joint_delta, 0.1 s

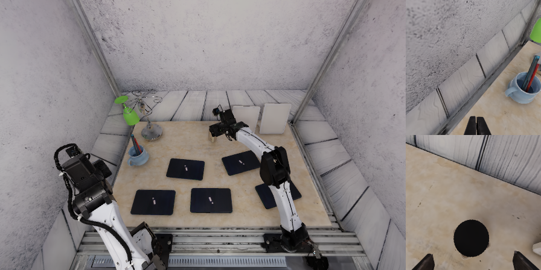R joints 28 137 122 -28 -1 0, 572 -13 143, 67 34 -66, 46 -89 0, 74. L joints 40 48 65 -47 -2 0, 200 486 324, 64 58 -50, 67 -74 0, 0. Camera -125 54 891, 65 1 -76, 0 -100 -1

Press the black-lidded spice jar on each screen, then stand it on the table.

R501497494499504502501
